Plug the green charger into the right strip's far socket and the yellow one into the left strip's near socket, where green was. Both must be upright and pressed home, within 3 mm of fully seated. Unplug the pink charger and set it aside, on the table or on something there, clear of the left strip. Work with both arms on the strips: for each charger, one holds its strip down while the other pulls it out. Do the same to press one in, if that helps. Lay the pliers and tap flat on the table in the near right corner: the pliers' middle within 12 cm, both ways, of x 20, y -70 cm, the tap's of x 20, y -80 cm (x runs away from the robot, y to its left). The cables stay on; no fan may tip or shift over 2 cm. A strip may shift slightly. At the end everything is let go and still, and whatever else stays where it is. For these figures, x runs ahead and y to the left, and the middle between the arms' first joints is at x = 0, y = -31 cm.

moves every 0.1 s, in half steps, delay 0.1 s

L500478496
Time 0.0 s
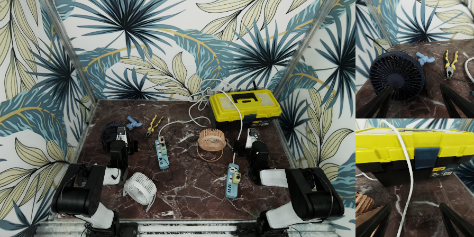C552 R590703378506539592600498494089 L438702375482535592598512515089

L499456490
L503424512491492491460
L504402538485486483460
L505428582468470472469
L502478600452458465489
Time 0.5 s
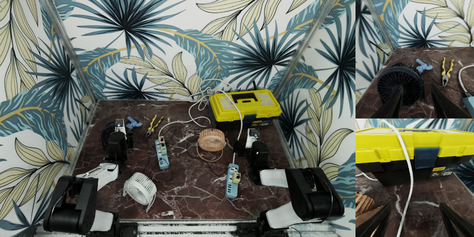C552 R590703378506539592600498494089 L439687380481535592598507517048

L500536600437448462494
L496570588429440462500
L492592571432434466500
L490598565436430470500
L488618539444434477500
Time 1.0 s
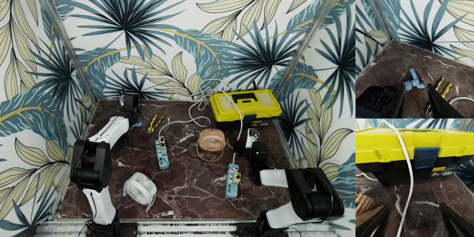C552 R590703378506539592600498494089 L442686410470564571589492544040

L487632517449438485500
L485618487455452493500
L487590481466462498500
L486548473478474501500
L487516477488484505500
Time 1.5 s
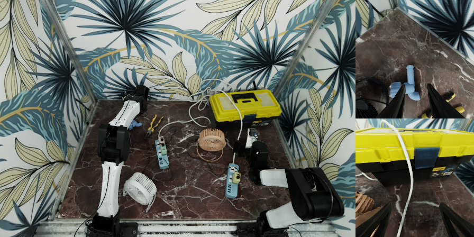C552 R590703378506539592600498494089 L442707419462582543572497569040

L489504481492490506500
L489500487494494506500
L491498491496494506500
L492498493496496506500
L494498494496496506500
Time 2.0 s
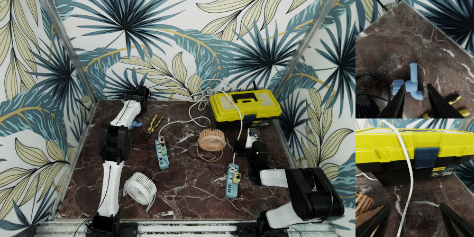C552 R590703378506539592600498494089 L441708417460583539569499572040

L496502496496498504500
L498508496
L498512496
L498510498
L500506498
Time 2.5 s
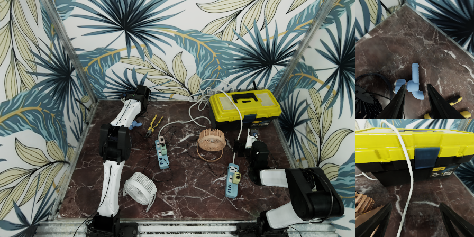C552 R590703378506539592600498494089 L440707416458583538568501573040

hold
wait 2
L492518506
L487536511
L479558519
L474578526
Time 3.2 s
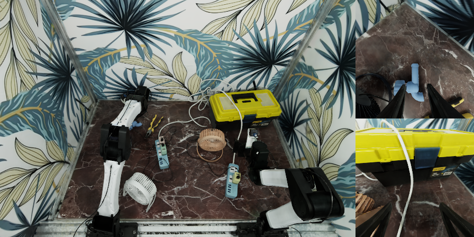C552 R590703378506539592600498494089 L440710417458583538568501573040

L466576528
L464566528
L470548528
L478534527
L485526519
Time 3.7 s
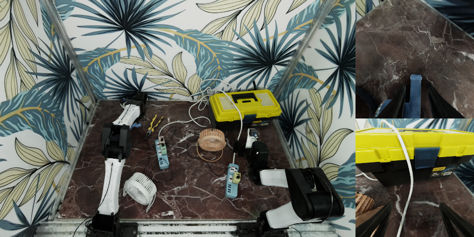C552 R590703378506539592600498494089 L435722421456582537567503574040

L493520510
L498516504
L500514502
L500514502
L500514502
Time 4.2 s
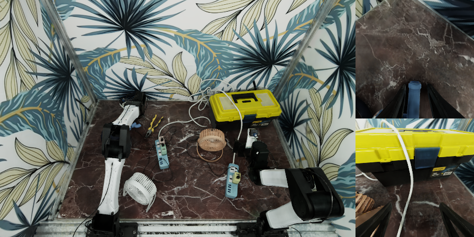C552 R590703378506539592600498494089 L433724422456582538568502574040

L500512500
L502510498
L502508496
L502508496
L502508496
L502508496
L502508496
L500508496
L500508496
L500506496
L500508496
L500506496
L500506496
L500506498
L500506498
L500506498
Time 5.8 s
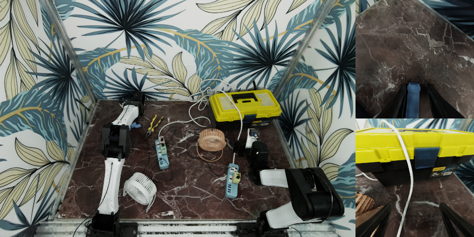C552 R590703378506539592600498494089 L433724423458582538568501573040

L500506498
L500506498
L500506498
L500506498
L500506498
L500506498500500500460
L500506498500500500460
L502506498500500500478
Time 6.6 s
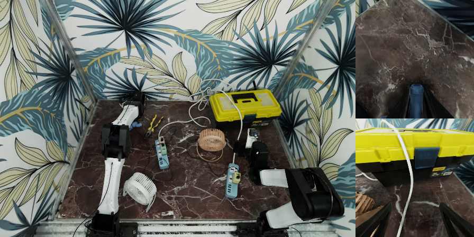C552 R590703378506539592600498494089 L433724423458582539568501573022

L502506496498500500478
L502506496498500500478
L512484499
L522462501
L532416506510500499490
L537372508520498501490
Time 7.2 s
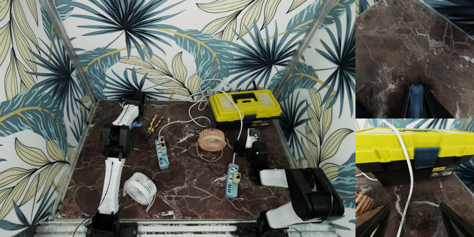C552 R590703378506539592600498494089 L433724423458583537569503573022

L566330496528504500490
L593288484534512500490
L620264468538520500490
L632254462538524498490
L635280447534526498490
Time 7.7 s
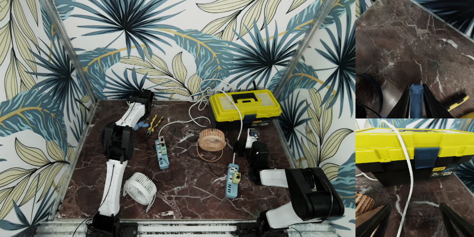C552 R590703378506539592600498494089 L449712416462584539575503566022

L632316432526526498490
L627356410518528499490
L626372402518528499490
L624380394520528497490
L624380394524530494490
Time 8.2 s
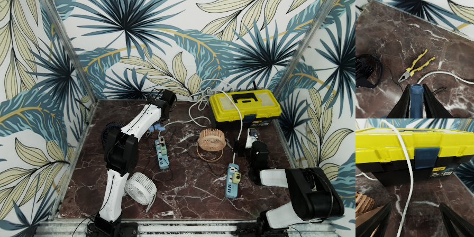C552 R590703378506539592600498494089 L477696399473584547589503546022

L622386394524528492490
L620394394524528492490
L618408394523528491490
L613422389523528491490
L605438389523526491490
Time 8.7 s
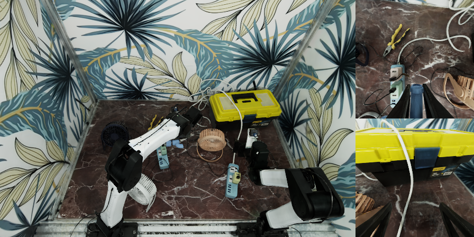C552 R590703378506539592600498494089 L505694374486586549598505520022

L604448395523524487490
L598468404525522484490
L593484410525522482490
L585504418527520480490
L584516427527518478490
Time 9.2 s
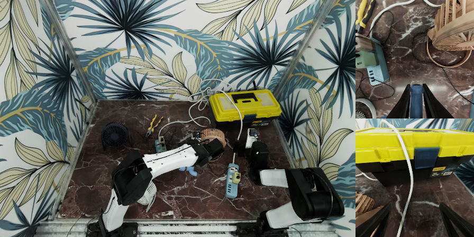C552 R590703378506539592600498494089 L524706346494588547599510494022

L581522443527514476490
L579528455526512474490
L563528484525504476490
L546524505523498477490
L538500524525494476490
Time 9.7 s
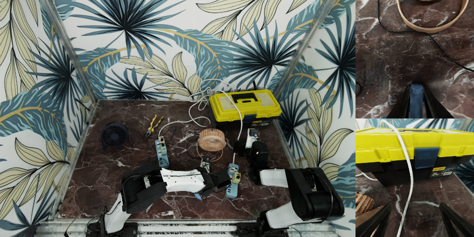C552 R590703378506539592600498494089 L533723330502588548597509480022

L532500526521492477490
L519500519515494485490
L511500513509494489490
L504498508506496494518
L500500504504496496518
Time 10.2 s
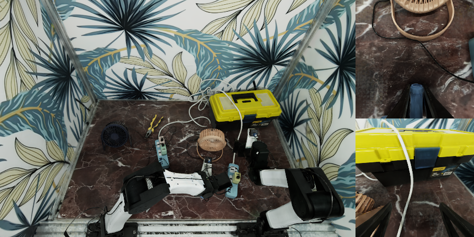C552 R590703378506539592600498494089 L538724332508583555598502481022

L498500504504496496516
hold
hold
hold
hold
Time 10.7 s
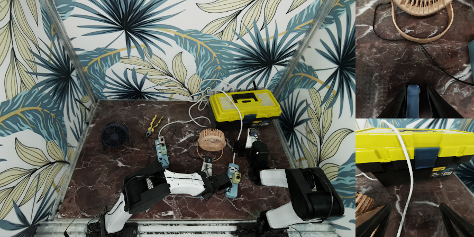C552 R590703378506539592600498494089 L538724333509582556598502482038

L496498498
L496498498
L496498498
L494498498
L494498498
L494498498
L494498498
L494498498
L494498498
L494498498
L496498498
L494498498
R499480490 L494476492
R501458480 L493454488
R490420463496498502460 L489412485
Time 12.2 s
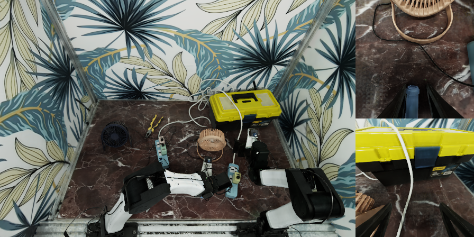C552 R590702377506539592600497494089 L538724333509582557598501483038

R481394449490498507460 L483370481
R444394441469494516469 L470324504498500500521
R414408437447490525490 L472282532501500492521
R389458419421492525495 L462270565503502488511
R383504397403498522500 L437284586501502492500
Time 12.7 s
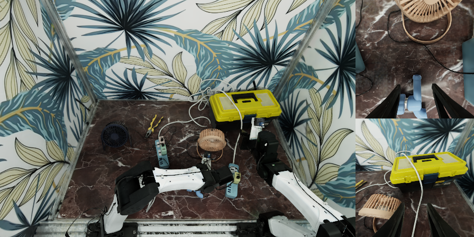C552 R579673371496540591600507502040 L534709333504587550598505482058

R386548373393504513500 L410318594500506498500
R397566362390512505500 L398344595498512500500
R413588357397518494500 L388370595500516498500
R425598356407522488500 L386380599504520494500
R441620365421524481500 L386396601507522490500
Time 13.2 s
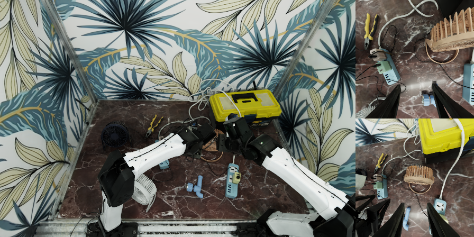C552 R548676353484582556598519501040 L515689354502591541598506483058

R452628379432526478500 L390406603511524487500
R464620402449524479500 L394428603515526485500
R471612420461522480500 L398442605519526485500
R484590441471518484500 L406468604525526486500
R493570454479514487500 L412496602527526488500
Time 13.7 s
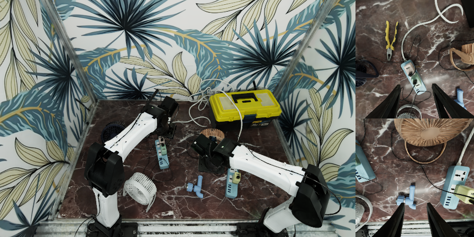C552 R537699334498597523599504488040 L488688374507594534597501477058

R498540472488510493500 L420532593528526492500
R503520482494506494500 L426550593530524492500
R505512486496502494500 L439546588532522492500
R509512485496502494500 L451530587536518494500
R509512485496500494500 L471500582538516494500
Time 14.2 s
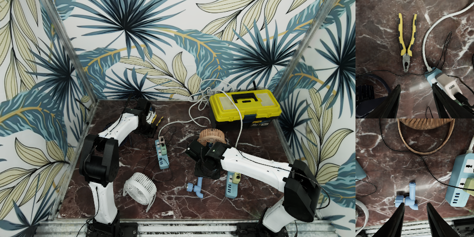C552 R535705331501598518598502483040 L467708385514594531595497469058

R511512485494500492500 L485480573538514496500
R509508487496500494500 L498458560534510496500
R507506490496500494500 L503446548532506498500
R508502494 L505442540528504498500
R508502496 L504442536524502500500
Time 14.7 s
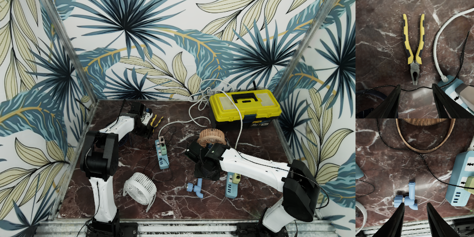C552 R535706330502598517598501483040 L464715391518591536593496463058

R506502498 L502440534524500500500
L502440534524500500500
L502442530522500501500
L502446524518500501500
L499454518514498501500
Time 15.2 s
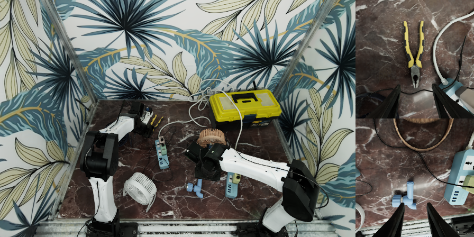C552 R536706329503599516598500483040 L464713393519590540592497462058

L499464514510498501500
L501480510506498502500
L500494504
hold
L500504498
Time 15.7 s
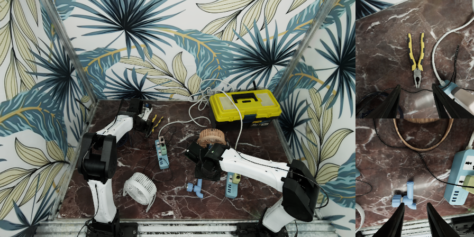C552 R536706329503599516598499483040 L464708395518587546593500463058

L500504498
L500504498
L500504498
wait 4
L500504498
R492518503 L506520508
R488536503500504500500 L511536517
R480560505500506500500 L516558531498496500500
R472572508502508504500 L523582541
R473568512504506506500 L522590539
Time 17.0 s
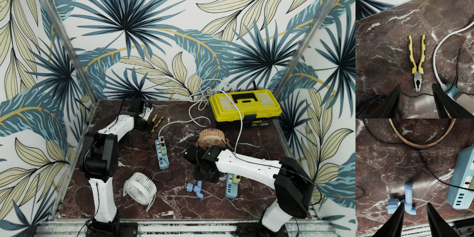C552 R536713329506599514598496481040 L465710398518587547593500464058

R475558514506504508500 L518582535
R477544517507502510500 L514564533
R479538517506502508500 L512550533
R487528511504502506500 L509538523
R489514511504502504500 L507530512
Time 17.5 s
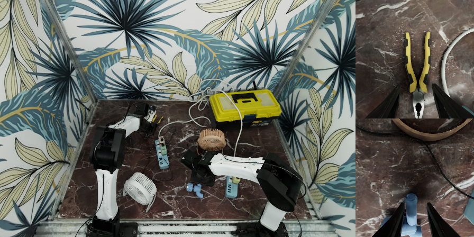C552 R534725330506599514598497479040 L467722403517587546594500465058

R489500511504502506500 L504526506
R491496509504502504500 L504524504
R492496506 L504524502
R492496506 L504524502
R494496506 L504522500
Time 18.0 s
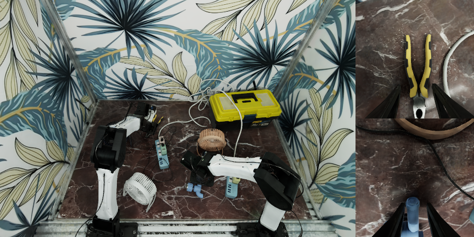C552 R533726330505599515598498479040 L468723405518587547594500465058

R494496506 L504516498
R496496504 L502510498
R496496504 L500510496
R496496504 L500510496
R496496504 L500510494
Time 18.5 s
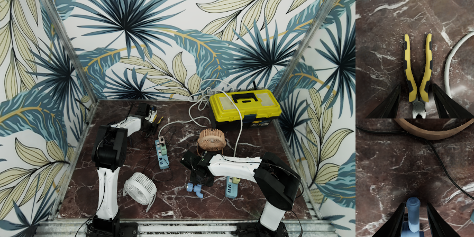C552 R533726331505599516598499478040 L468724405517587547594500465058

R496498504 L500510494
L500510494
L500510494
L500508494
L500508494
L498508494
R500500500500498500460 L500508494498498500460
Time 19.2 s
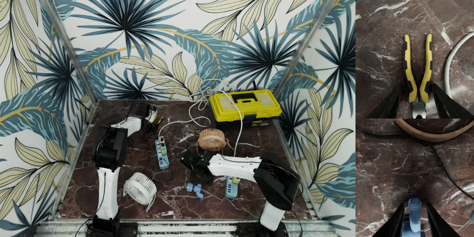C552 R533725331504599516598499478040 L468724405517587547594501465058

R500500500500498500460 L500508494498498500460
R500500500500500502479 L497508492496500500460
R500500500500500502478 L496508492496500500462
R500500498500500500478 L496508492496500500462
L497508492496500500462
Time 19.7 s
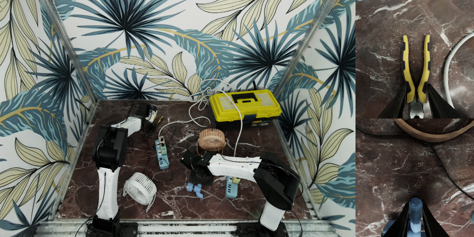C552 R533725331505599516598499478022 L468724406518586547594500465038

R502478498 L500486500
R502456498 L503462508
R506414502 L503416512
R512380505 L505372516
R541350513500500504490 L518326501
R569342516496500500490 L534288492512498497490
R609358519492500497490 L554274463512496497490
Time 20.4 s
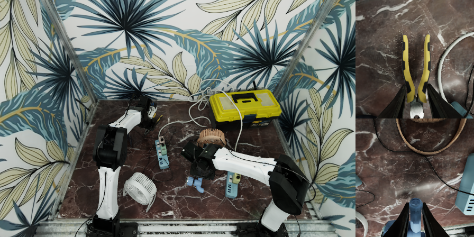C552 R533709335502598518597502477022 L469716404515591538594499466038

R627374516488496493490 L568258440514494497490
R645402507486492495490 L577254425516492495490
R650416501486490497490 L577264415518490495490
R656438494488488499490 L578294399516486495490
R654448492492486501490 L577322385514484495490
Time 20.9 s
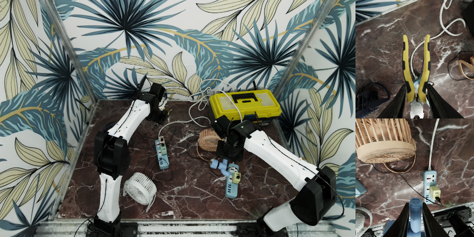C552 R560688343506599516596499470022 L485687391514593534594499465038

R650466493494484504490 L582352373514482495490
R648478493496482506490 L586368368516482495490
R646496491496480506490 L586388370520478495490
R641512487496478506490 L586404372524476492490
R633534486498478506490 L578432377525474490490
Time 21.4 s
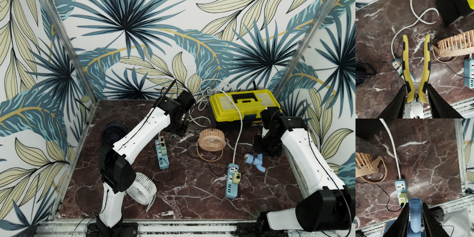C552 R596683344507599512594497466022 L507675364507595531594503467038

R628546490502478506490 L573460381525474488490
R616570495506478506490 L559498392525474486490
R608590499508478505490 L558522408529474482490
R598612498510478503490 L552546431533476478490
R592620500512480501490 L553554447534478472490
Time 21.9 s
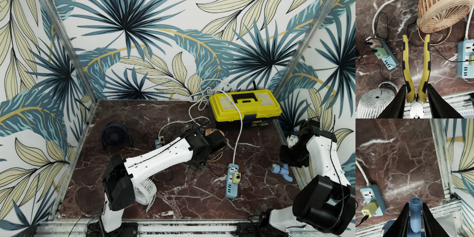C552 R624696338506600508594497466022 L521687334497594533595512472038

R579614507516482499490 L554562461536480466490
R567604516518484499490 L558564468536482462490
R542588523518486499490 L563558478534484462490
R522576527518488499490 L567556486532486462490
R506556526516490499490 L561548506526488466490
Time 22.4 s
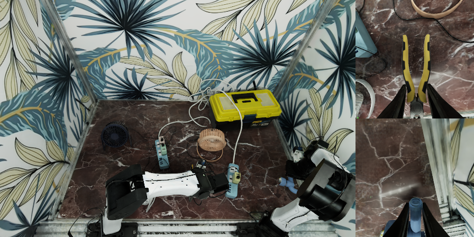C552 R638718335505600509595498470022 L524713318497591540596513477038

R500544524514492501490 L547544517522490471490
R497524520512494501490 L540520526518492475490
R495514516510494503490 L538506526517494477490
R491506511508496503518 L529498518511496481490
R489506509506496506518 L523498515507496486490
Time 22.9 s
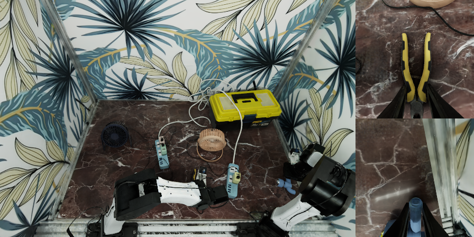C552 R640725337507599513596497473023 L529724318503588548598507481038

R486506505504496506516 L517498511505498490490
R486506503504496508500 L515498509503498490490
R486506501502498506500 L512498507503498492490
R490504501 L512498505501498492490
R494502500 L508498505502498494522
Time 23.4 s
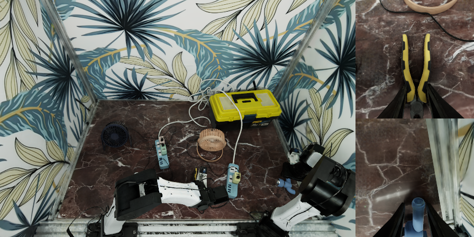C552 R639725337505599514596499474039 L530724319505587550598505482038

L508498503500500494522
L506496504500500496520
hold
hold
hold
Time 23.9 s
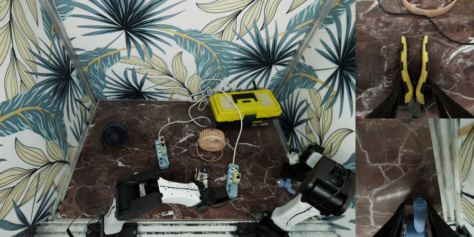C552 R639726338504599515596500474039 L532724319507586550598502483058

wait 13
R500476500 L500476496
R500454500 L499456492
R496408506 L495416488
R495368516504500498500 L493376486500498500500
R470340532504498500521 L491334509498494496500
R440338536498496504521 L484308531498490494500
R404354538491496511511 L461318557492486501500
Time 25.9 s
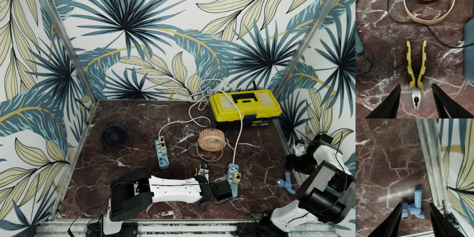C552 R638707342506598517597499475053 L531711319505588547599503484058

R386368535487500513500 L435340578487482509500
R365390523485504513500 L412376592479482513487
R354410509483506513500 L400402596473484514487
R343440490479508511500 L390444597469484512492
R340454480478510507500 L392474597465486512500
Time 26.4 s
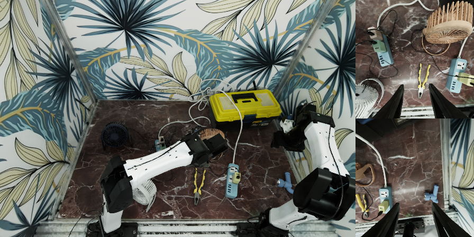C552 R613682353500599517598503482059 L521684341500592538600500501046

R340472468480510505500 L394500593464488508500
R342480466484512503500 L402508594466488502500
R345490462486514501500 L403524588470490496500
R345492464490514499500 L409534586473490492500
R351506459492514497500 L422540569477492491500
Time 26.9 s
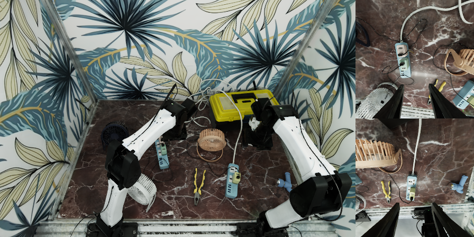C552 R577678348495600507599506486059 L497688365493599516598504518046

R353522455492514497500 L440538560483494489500
R366542444494514496500 L462526540489498491500
R372560438496514494500 L478514529496502492500
R389584429498514494500 L495496518502504494500
R397596428500514494500 L505486512506506496500
